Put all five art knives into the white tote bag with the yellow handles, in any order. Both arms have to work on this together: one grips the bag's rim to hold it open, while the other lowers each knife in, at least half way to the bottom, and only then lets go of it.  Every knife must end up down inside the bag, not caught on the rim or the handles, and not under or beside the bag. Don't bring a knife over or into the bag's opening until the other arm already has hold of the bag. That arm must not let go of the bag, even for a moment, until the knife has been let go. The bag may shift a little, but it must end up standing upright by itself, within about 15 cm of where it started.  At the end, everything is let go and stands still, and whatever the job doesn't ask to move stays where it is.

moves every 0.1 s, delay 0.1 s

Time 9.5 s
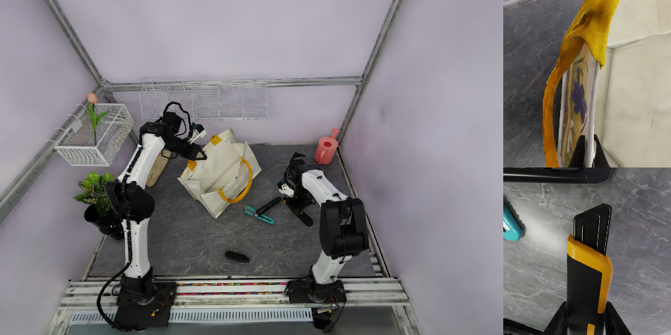C551 R543700355500600496577502564033 L448666399561577520570460441005

R501485500503500500490 L500503497
R500487500504500500490 L500502497
R500487501504500501490 L500502497
R500487502504500501490 L500501497
R500489502504500500490 L500501497
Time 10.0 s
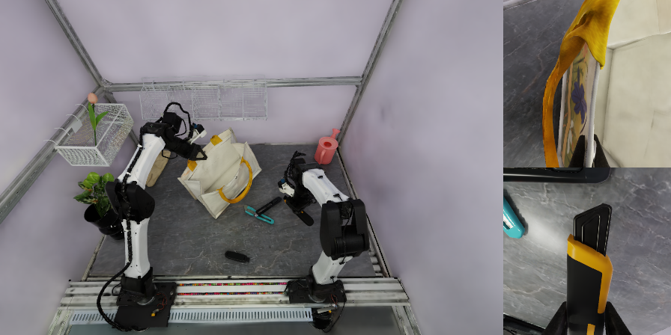C551 R543698354500600497577502564033 L448666399561576520570460441005

R499493502 L500501497
R499497501 L500501497
L500501497
L500501497
L500501497
L499501498
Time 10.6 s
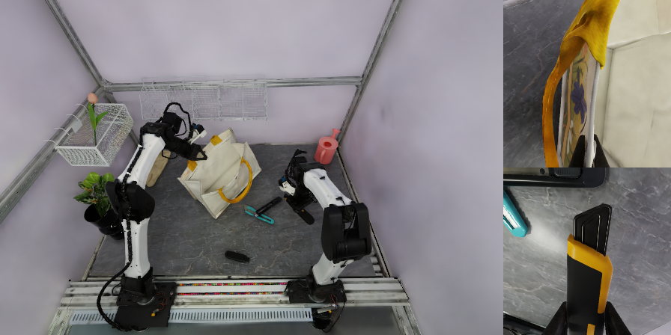C551 R543696355500600499577500564033 L448666399561576520570459441005

hold
hold
hold
hold
hold
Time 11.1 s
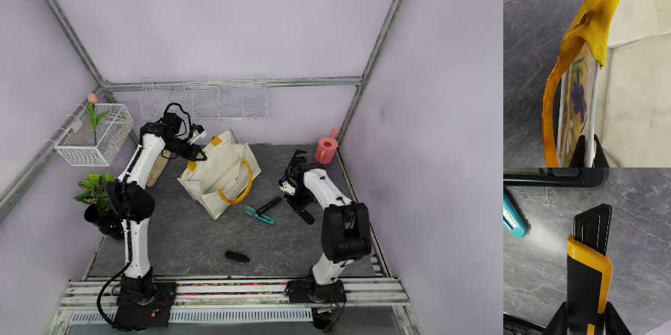C551 R543696355500600499577500563033 L448666399561577519570458442005

L498502498499498501496
L496504495497495502496
L493507491495491504496
L490501489496489505496
L491489493501491505496
L491483496504491505496
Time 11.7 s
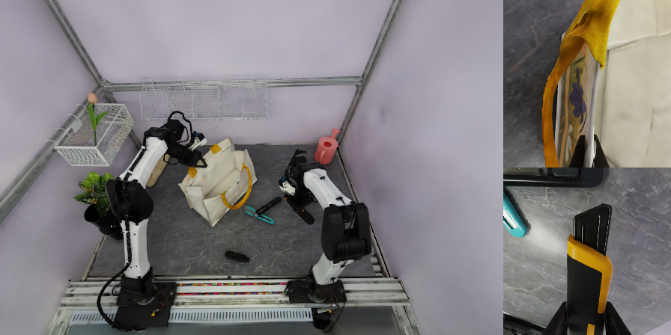C551 R543696355500600499577500563033 L446675395558580512575453453005

L492484498504491505496
L492488497503491505496
L493490497502492505496
L492491497502492505496
L491492496502492505496
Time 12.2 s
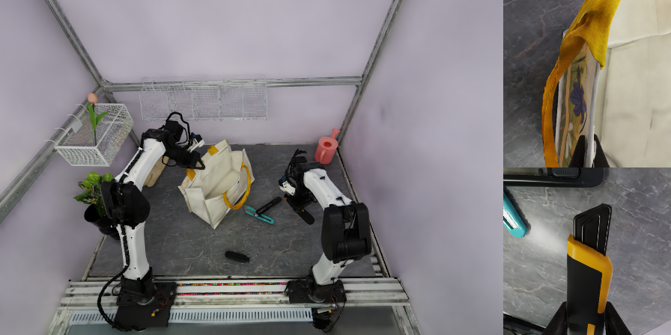C551 R543696355500600499577500563033 L445674392554583514580454460005

L491491496502492505496
L492489498503493505496
L493488500504495504496
L494489501504496504496
L494489501504497503496
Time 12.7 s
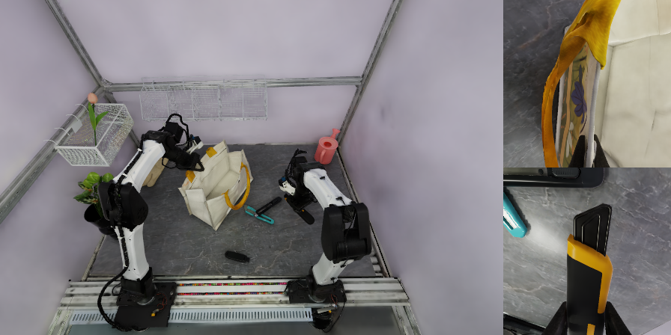C551 R543696355500600499577500563033 L444675391552584515582455465005

L494488502504497503496
L494488502504497503496
L495489502504498503496
L496491501504499502496
L498495502503500501496
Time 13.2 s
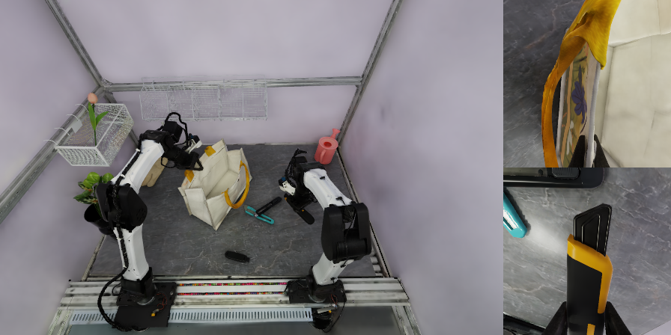C551 R543696355500600500577500563033 L443673391550585517584457467005

L499498502
hold
L501501502
hold
hold
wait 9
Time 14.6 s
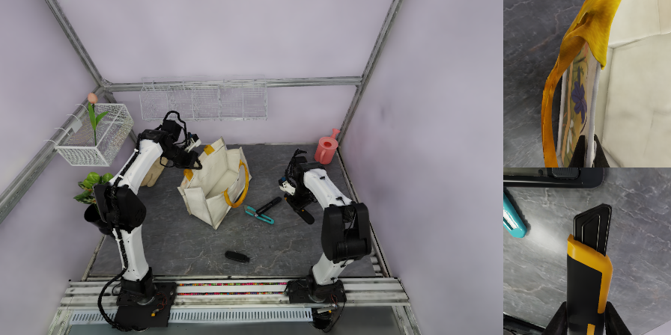C551 R543696355500600500577500563033 L442672391549585519585459466005

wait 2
R491492503500504503490
R481483507501507505490
R465468512503514509490
R454460513502519513490
R448456511501523515490
R447456510499525516490
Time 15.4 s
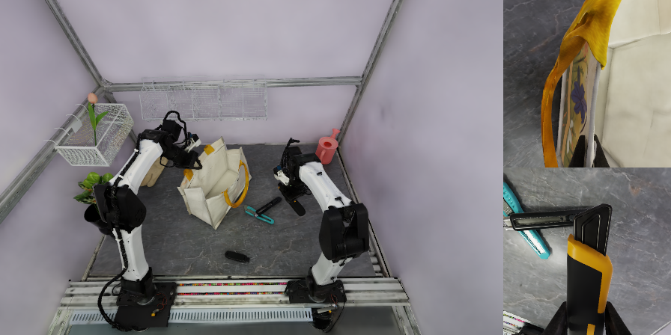C551 R533684362493599509584501555033 L442672391549585519585459466005

R447458508498526517490
R448458509498526517490
R449459510498526517490
R449458512498527517490
R449460513498526517490
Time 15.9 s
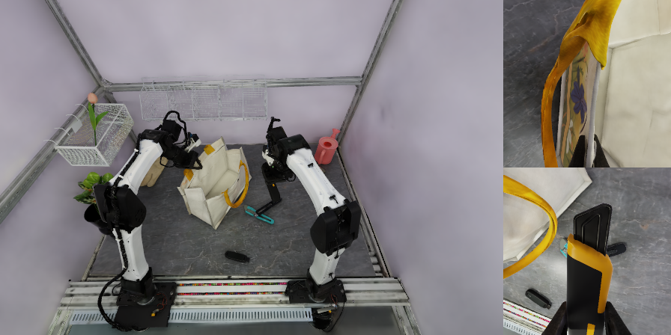C551 R512664369477595519594517531033 L443672391549585519584459466005

R449462513499526517490
R449466514499526517490
R449470515500526517490
R453481517500525514490
R457493517500524511490
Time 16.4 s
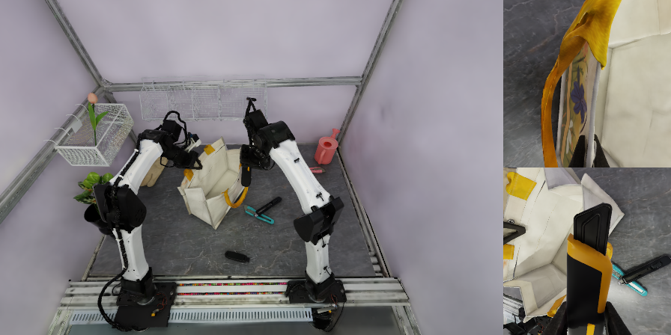C551 R490647374463587532593537507033 L443672391549585519584459466005

R467500516500521507490
R469511517500519504490
R469517518501517502490
R471519517502515501490
R470524517502513500490
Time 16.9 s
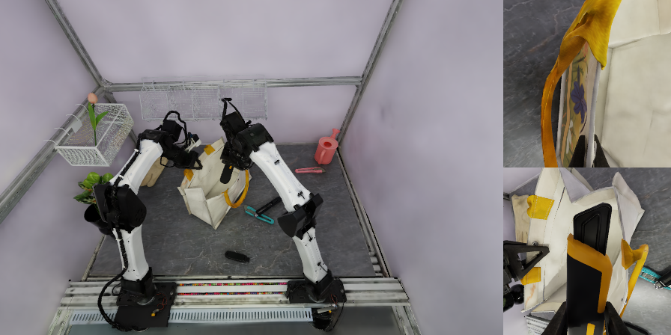C551 R475649377465586537590542487033 L443672391549585519584459466005

R471526517502513501490
R474524517503511501490
R476528516502510501490
R477533515501509501490
R480534514500508500490
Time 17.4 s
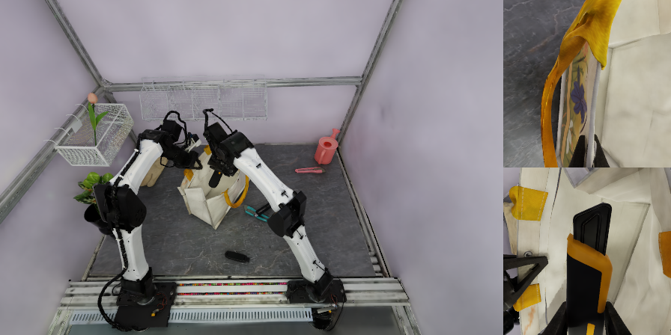C551 R465660379470587539588541477033 L443672391549585519584459466005

R480540513499507500490
R481542512498507501490
R484537510499506501490
R484538510498505502490
R484541509498505503490
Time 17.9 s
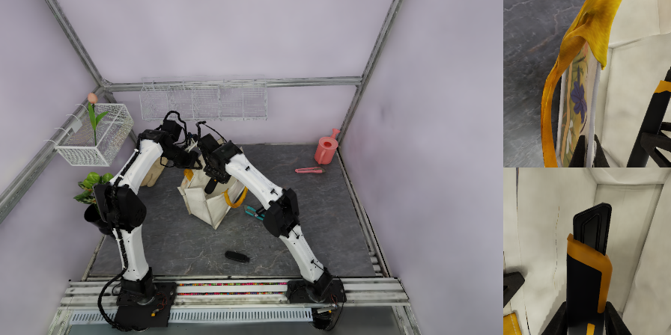C551 R459674380473590536587538469033 L443672391549585519584459466005

R486536508498504503490
R486541506496503504490
R484541506496503506490
R486537505496502505490
R488537506496502504490
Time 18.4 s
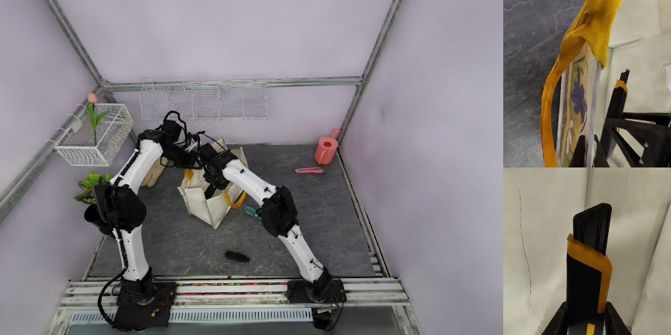C551 R456687380473591531585538463033 L443672391549585519584459466005

R489534507497502504490
R492532506497502503490
R494530506497501502490
R496524506498501502490
R497521505498501501490
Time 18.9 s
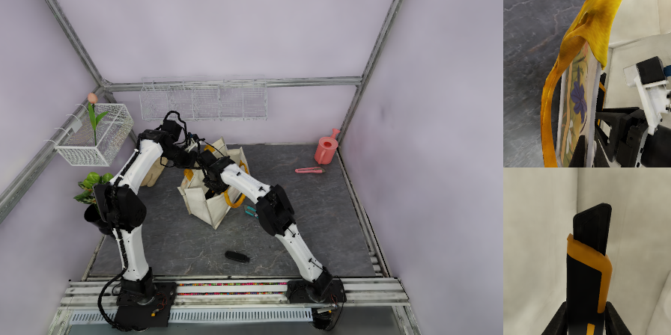C551 R453697381471592527583538460033 L443672391549585519584459466005

R498519505
R498520505498501501490
R498519505
R498519505498501501490
R499519505
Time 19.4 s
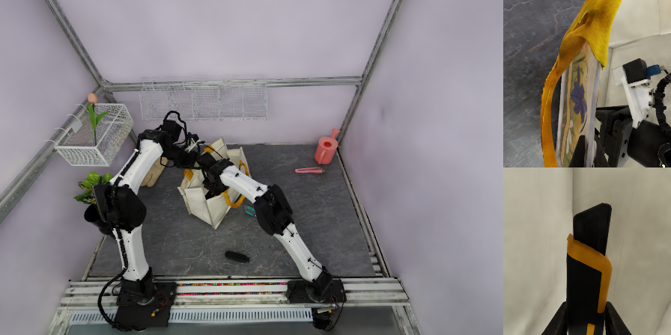C551 R451701381470592525583538459033 L443672391549585519584459466005

R500519504
R501515505499502500520
R502512505499502500520
R502511505499501500518
R502511504
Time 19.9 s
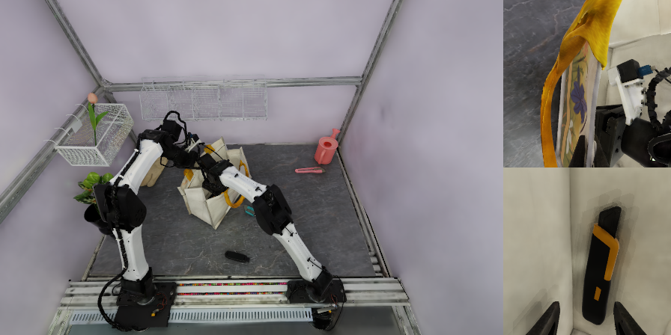C551 R451703381470592524583538459051 L443672391549585519584459466005

R502511504
R503510504
R503508503
R502504501
R501503499
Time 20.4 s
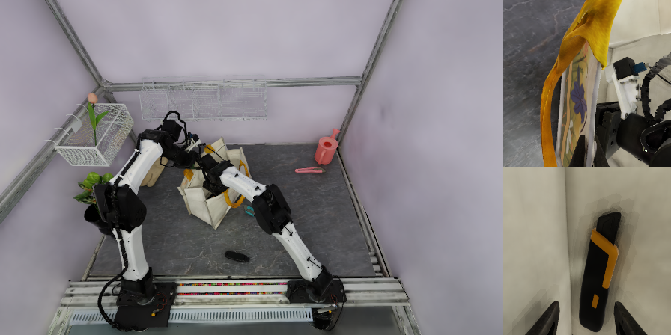C551 R451705382470592524582538458052 L443672391549585519584459466005

R501503498
R501502498
hold
hold
hold
